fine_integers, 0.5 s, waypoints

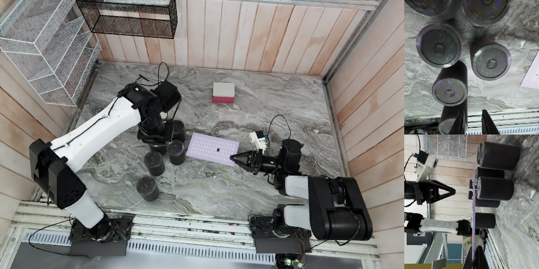R 209 -146 124, 25 96 -8, 8 -11 -99, 1. L 244 96 176, 4 -6 -100, -12 -99 5, 18. Camera -120 -24 871, 49 -2 -87, -2 -100 1
20885,-14611,12422,-16580,1243,-2719,66,24433,9632,17573,30824,-1852,726,1769

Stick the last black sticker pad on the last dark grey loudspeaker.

20908,-14616,12409,-16585,1253,-2728,0,24062,-6982,16538,30245,-4073,1233,1900
